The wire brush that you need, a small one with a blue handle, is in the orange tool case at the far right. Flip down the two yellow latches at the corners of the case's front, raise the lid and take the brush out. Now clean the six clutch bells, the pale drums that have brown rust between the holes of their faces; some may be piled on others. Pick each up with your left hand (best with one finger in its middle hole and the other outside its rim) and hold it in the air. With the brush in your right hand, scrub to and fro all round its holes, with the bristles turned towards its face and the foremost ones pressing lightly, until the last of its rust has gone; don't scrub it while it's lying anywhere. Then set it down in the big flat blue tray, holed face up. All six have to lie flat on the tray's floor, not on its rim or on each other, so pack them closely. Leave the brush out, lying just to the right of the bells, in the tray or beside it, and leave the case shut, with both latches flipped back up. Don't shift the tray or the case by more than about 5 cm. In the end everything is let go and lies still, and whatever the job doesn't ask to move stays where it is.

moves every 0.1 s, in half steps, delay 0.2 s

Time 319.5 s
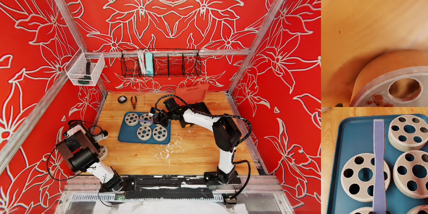C551 R485685365424565510513500599012 L388713332500600501572501431059

L500500500500500500478
L502500501500500500480
L502500501500500500480
L502500501500500500480
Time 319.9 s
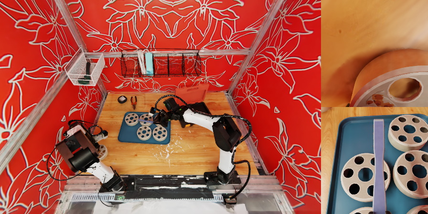C551 R485685365424565510513500599012 L388713332500600501573501431041

L502470501
L502440501
L502412501
L499412504
L514404509
L534402510
L544398510502498501490
